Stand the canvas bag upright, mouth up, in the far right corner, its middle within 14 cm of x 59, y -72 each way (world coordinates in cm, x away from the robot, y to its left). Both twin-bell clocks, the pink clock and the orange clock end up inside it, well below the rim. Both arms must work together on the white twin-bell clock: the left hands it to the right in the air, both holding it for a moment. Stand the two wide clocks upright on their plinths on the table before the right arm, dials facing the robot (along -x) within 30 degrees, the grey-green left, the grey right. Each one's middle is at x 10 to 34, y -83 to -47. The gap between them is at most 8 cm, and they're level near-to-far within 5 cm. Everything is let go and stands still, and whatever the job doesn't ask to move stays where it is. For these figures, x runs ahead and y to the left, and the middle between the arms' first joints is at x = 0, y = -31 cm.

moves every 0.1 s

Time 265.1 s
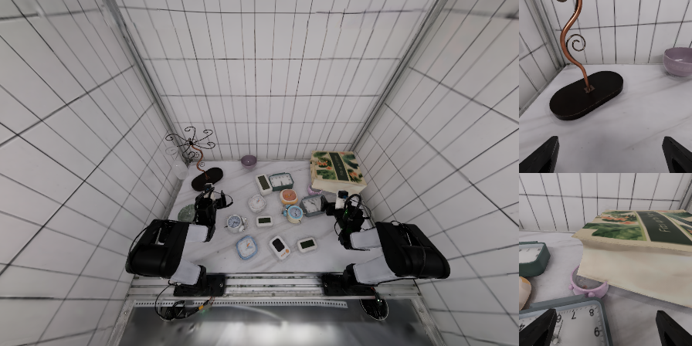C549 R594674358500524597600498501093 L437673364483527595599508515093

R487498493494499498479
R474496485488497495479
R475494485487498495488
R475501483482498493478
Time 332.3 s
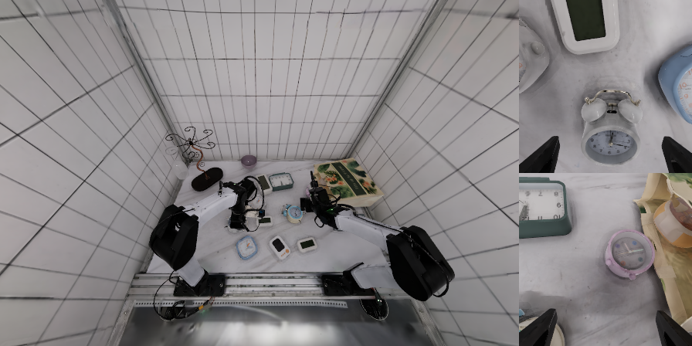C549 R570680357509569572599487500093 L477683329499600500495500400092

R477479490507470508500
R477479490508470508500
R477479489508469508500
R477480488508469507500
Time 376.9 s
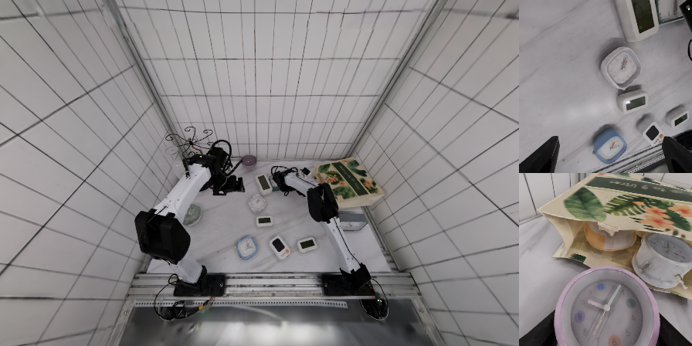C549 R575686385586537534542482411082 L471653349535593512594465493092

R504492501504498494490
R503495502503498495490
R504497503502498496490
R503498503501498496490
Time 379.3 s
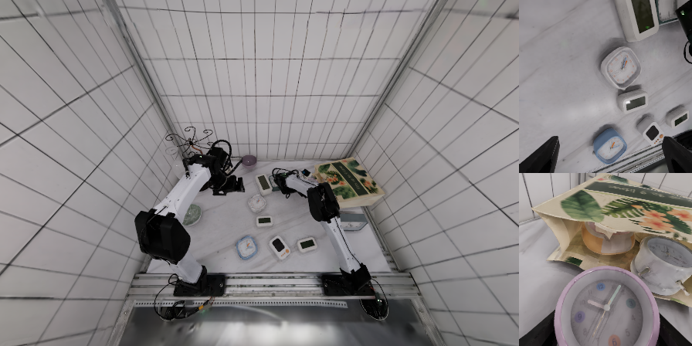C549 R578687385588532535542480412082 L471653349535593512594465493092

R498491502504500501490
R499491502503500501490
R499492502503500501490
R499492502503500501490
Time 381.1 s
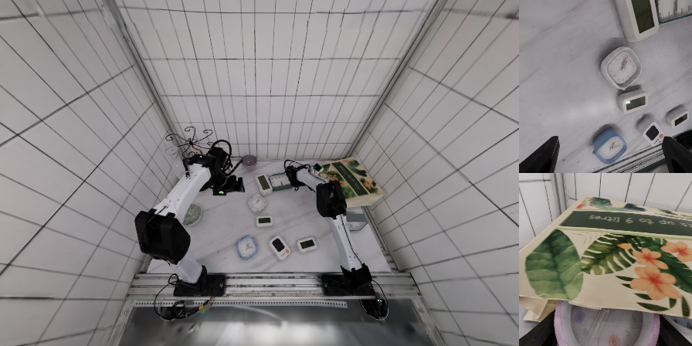C549 R595681392593525527531488406082 L471653349535593512594465493092

R518520509495502496490
R518522509495502497490
R516522509495501497490
R517520509495501497490
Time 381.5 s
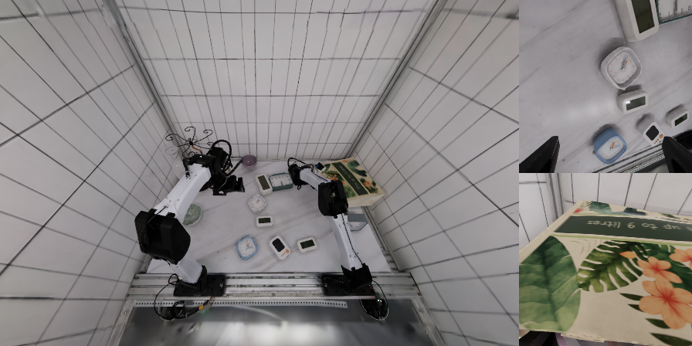C549 R599682394594523525529488405082 L471653349535593512594465493092

R515519506495501497490
R516520504494502497490
R516520502493502496490
R517520502493502496490
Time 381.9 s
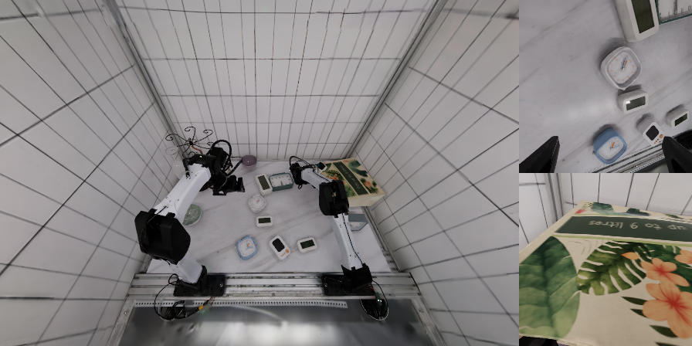C549 R601682396594522525528489405082 L471653349535593512594465493092

R518518503494502496490
R520518504494502497490
R522518503494503496490
R520519501494503496490
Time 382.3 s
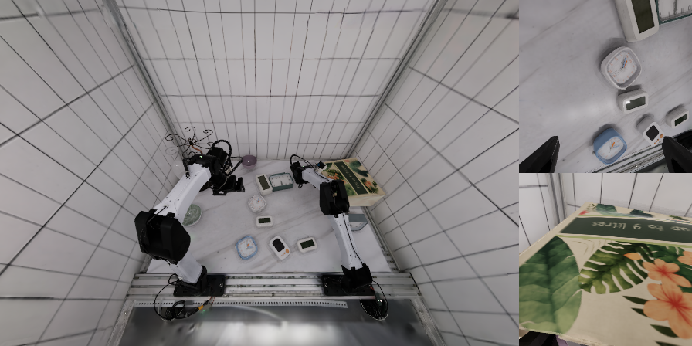C549 R602682398594522526528489405082 L471653349535593512594465493092

R519519499493503497490
R519519498493503497490
R518519497493503497514
R518519497493503497512
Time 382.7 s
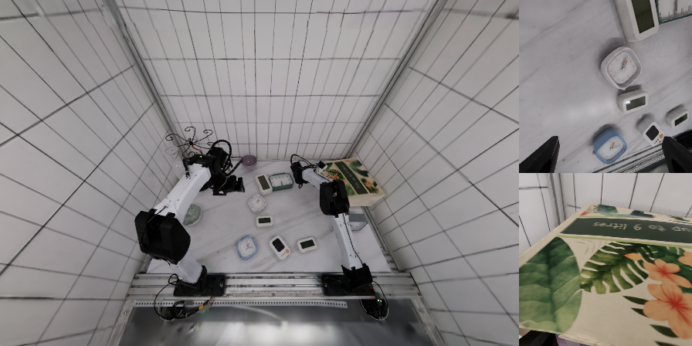C549 R602682398594521526528490405087 L471653349535593512594465493092

R518519496493503497511
R516518496492503498500
R515517496493503499500
R515517496493502499500
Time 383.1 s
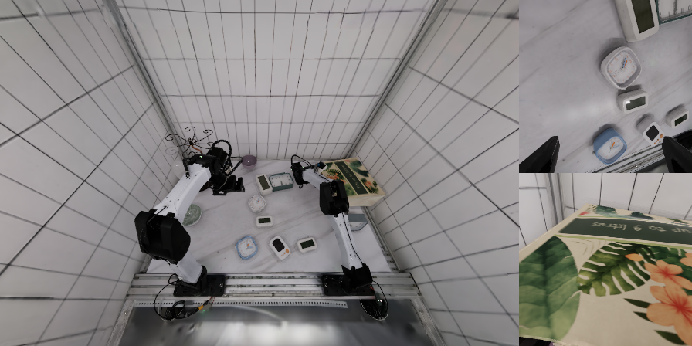C549 R604683398595518525527488404092 L471653349535593512594465493092

R512516496494502500500
R510515496494502502500
R509515497495502503500
R509515497495502503500
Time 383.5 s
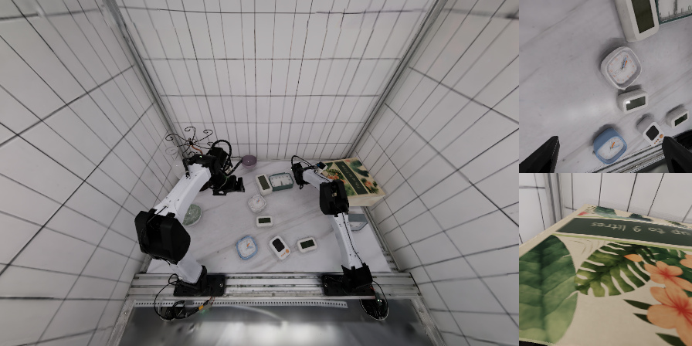C549 R605683398596517524526486405092 L471653349535593512594465493092

R509514497495501503500
R509514497496501503500
R509514497496502503500
R508514497497502504500
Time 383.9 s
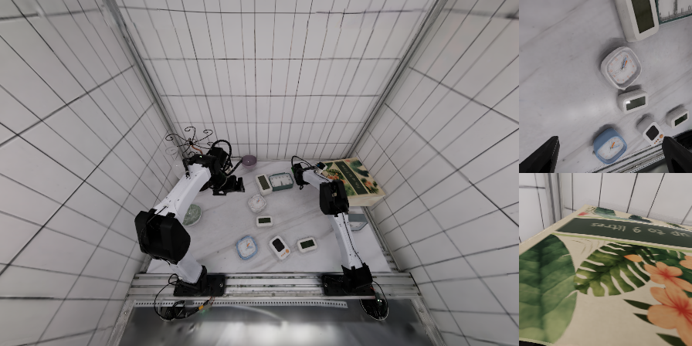C549 R605683398596515524526484405092 L471653349535593512594465493092

R507514498497502505500
R507514498496501505500
R507514498496501505500
R493513493496500506500
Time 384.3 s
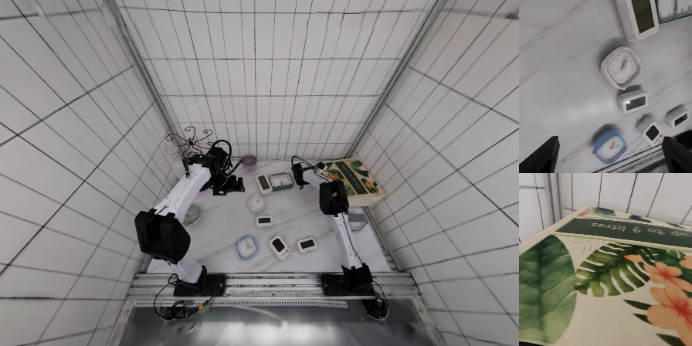C549 R605683398596515524526485405092 L471653349535593512594465493092

R479512489496498508500
R467510483495497509500
R455509478494495509500
R458509481495495509500
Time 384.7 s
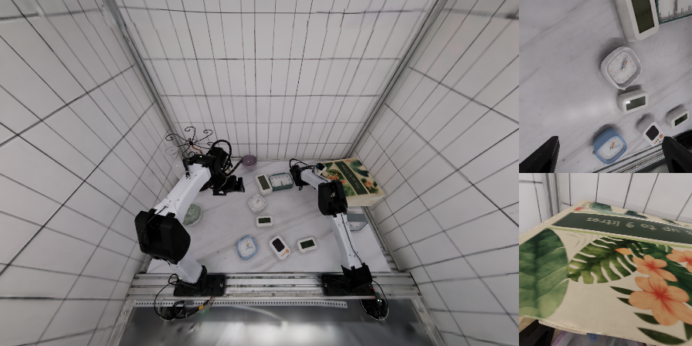C549 R602683395596518523526483405092 L471653349535593512594465493092

R452505481495492509500
R451499480495491509500
R451492479496491509500
R455479481494490504486
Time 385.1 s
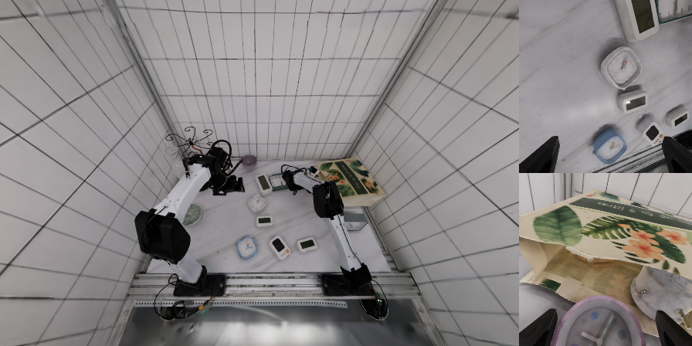C549 R589684389593522530535477409090 L471653349535593512594465493092

R463472480490490498486
R473474478485490493479
R479476478482489489486
R481478479480488486480
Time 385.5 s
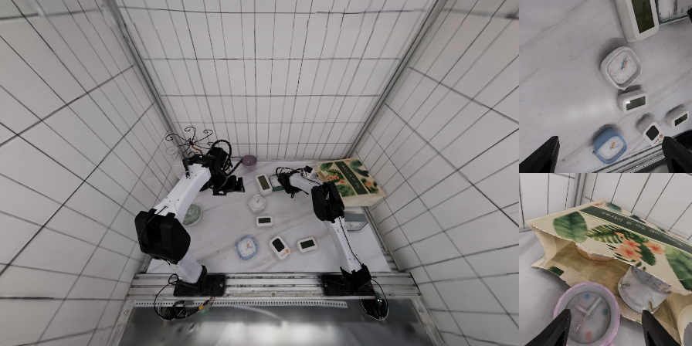C549 R584678383591520535540462417063 L471653349535593512594465493092

R481478481481488485487
R481479484482487485483
R482480484482487485489
R484481485482487485492
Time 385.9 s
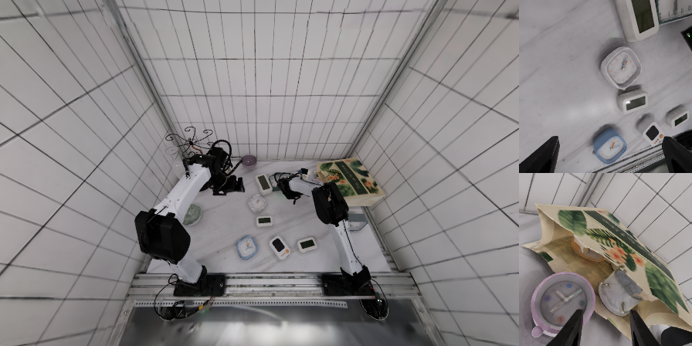C549 R582675378590513541540441430044 L471653349535593512594465493092

R484481489484487486500
R485483490485487486500
R486485493485487487500
R486486496486486487500
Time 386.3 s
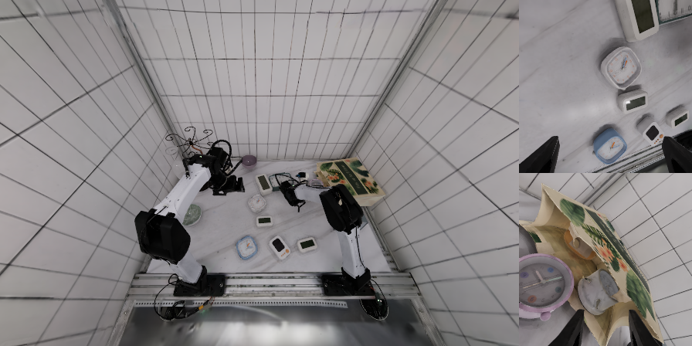C549 R583672372588507547534421449041 L471653349535593512594465493092

R485486500487486488500
R485485503487485488500
R487483501485483486500
R491480498484481485500
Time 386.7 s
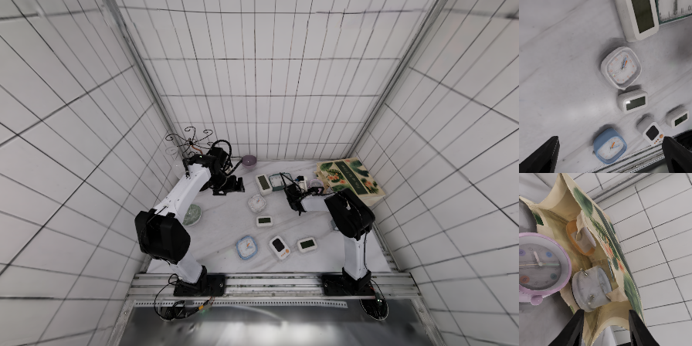C549 R585673369585504552525409467041 L471653349535593512594465493092

R494476497483480484500
R497474497482478483500
R500473499482476483500
R501474502483475483500
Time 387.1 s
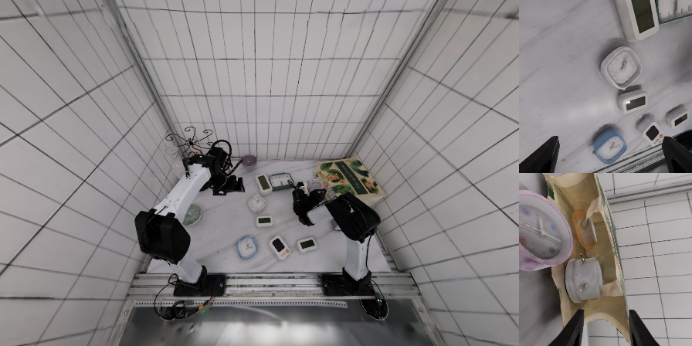C549 R587674365581505558514402489041 L471653349535593512594465493092

R500474506487477486500
R491476513495480492500
R486482513498481495500
R486489511499483497500
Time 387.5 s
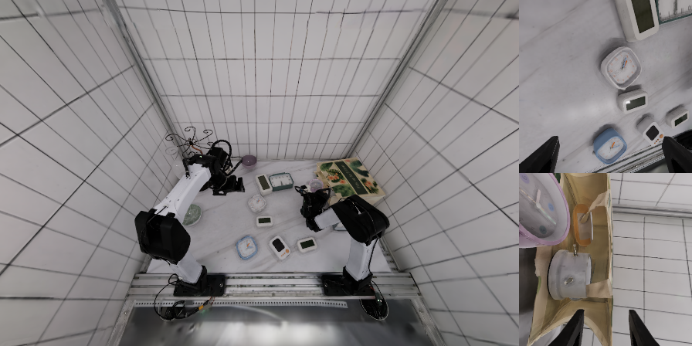C549 R592671364575505566500400508041 L471653349535593512594465493092

R488493509499485498500
R489493509500486499500
R489493508501486499500
R489493508502486499500
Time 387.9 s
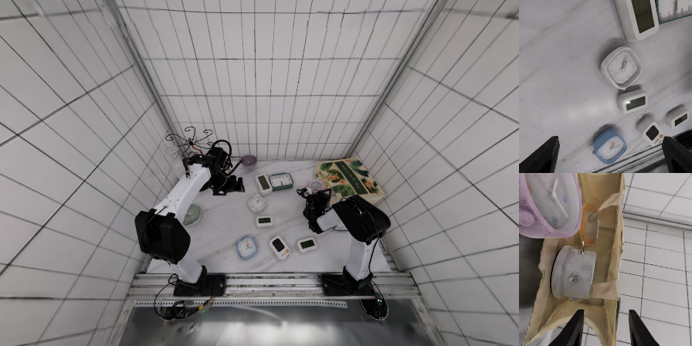C549 R594673364572507569493402517041 L471653349535593512594465493092

R487492508503487501500
R485490509505488502500
R483490509506489503500
R483490509506489503500
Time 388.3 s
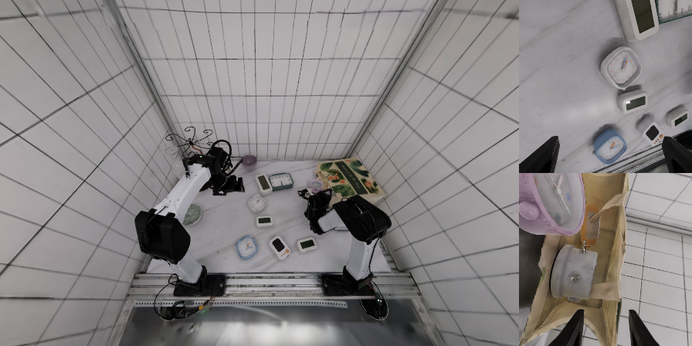C549 R595673364571507570491402518041 L471653349535593512594465493092

R484490508506490504500
R484491508506490504500
R486492507506491504500
R489492505505494503500
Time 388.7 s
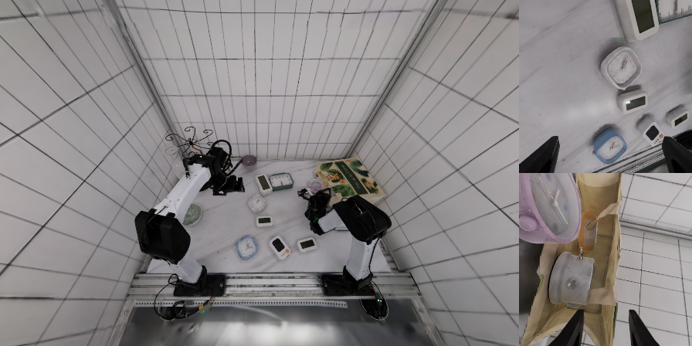C549 R593672365567506574492402515041 L471653349535593512594465493092

R492493503504496502500
R495496502502498501500
R497498501
hold
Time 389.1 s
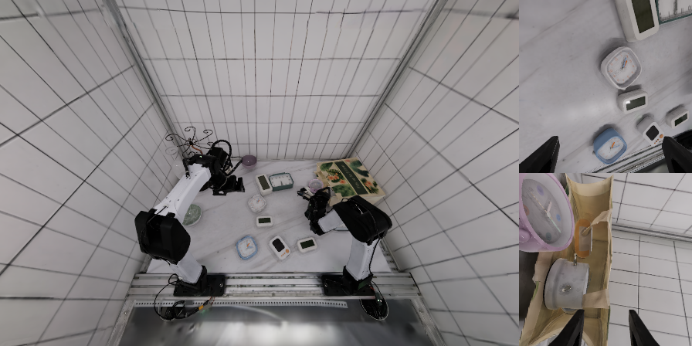C549 R592670366565505576493401512041 L471653349535593512594465493092

hold
hold
R494493499502501502516
R487486498504502504516
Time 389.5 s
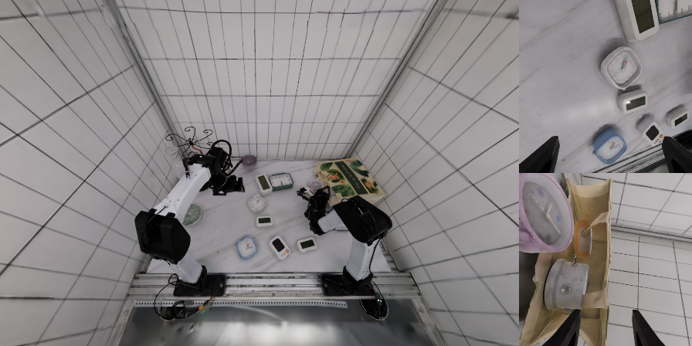C549 R591670366564505577493401512048 L471653349535593512594465493092

R487488505508505510530
R491494512512508514522
R497503515514511517527
R499512513514511519516
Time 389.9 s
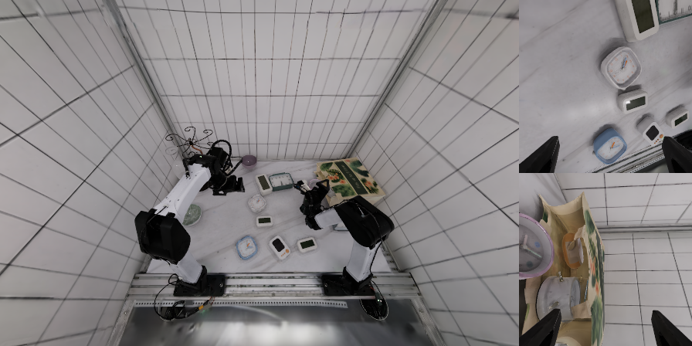C549 R586664369566502575505400499085 L471653349535593512594465493092

R499519511514511519508
R499519510515511519500
R499518509516511520500
R499517509516511520500
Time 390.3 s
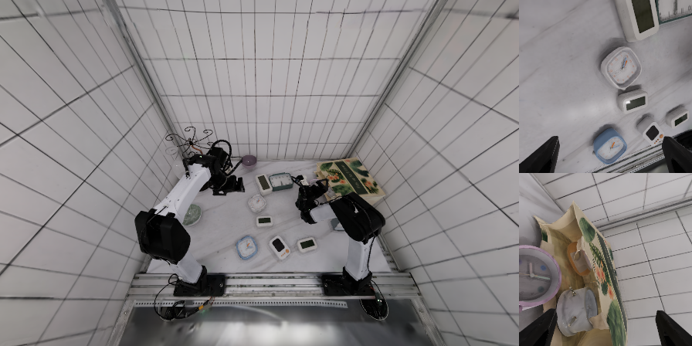C549 R585666374572504570526406479093 L471653349535593512594465493092

R499517508516511520500
R499519508516511520500
R500521506515511519500
R501523505515512519500
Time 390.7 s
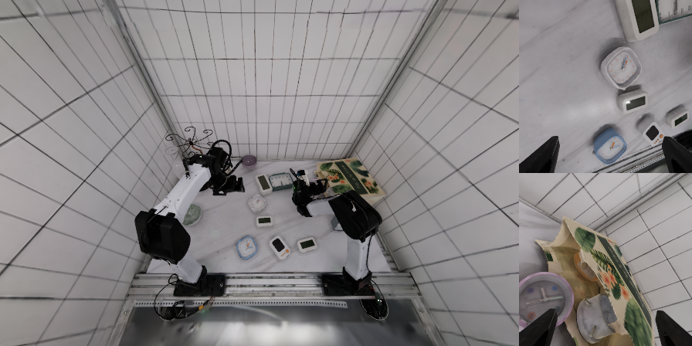C549 R583667378576507565543419459093 L471653349535593512594465493092

R501523504515512519500
R501523503515512519500
R501523502514512518500
R502524501514512517500
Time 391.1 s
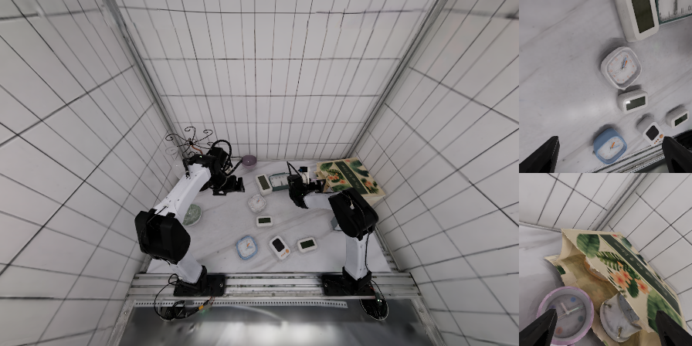C549 R581669382579513560555440442093 L471653349535593512594465493092

R502525500514512517500
R503525498513512517500
R504525498513512517500
R503524498514511517500
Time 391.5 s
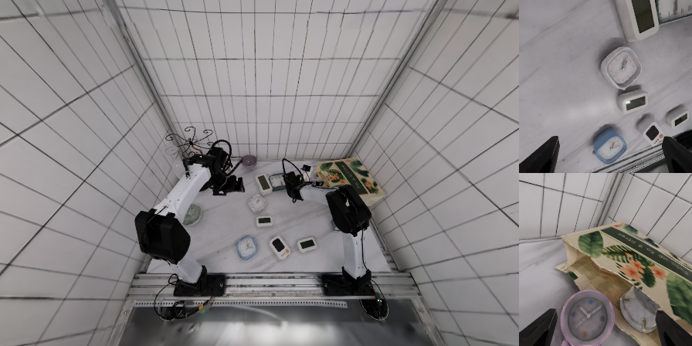C549 R580671384581518556558461429093 L471653349535593512594465493092

R504528498512510515500
R505530497509509512500
R505530497506507510500
R506524497503506506500
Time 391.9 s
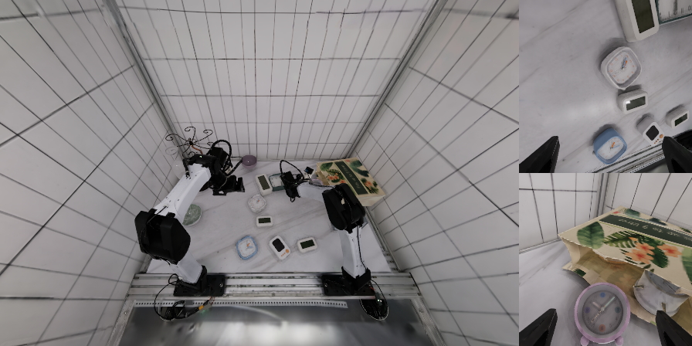C549 R580676385581524553558482420093 L471653349535593512594465493092

R506520497500504502500
R505519498499503499500
R505520497497502498500
R506522497496502497500
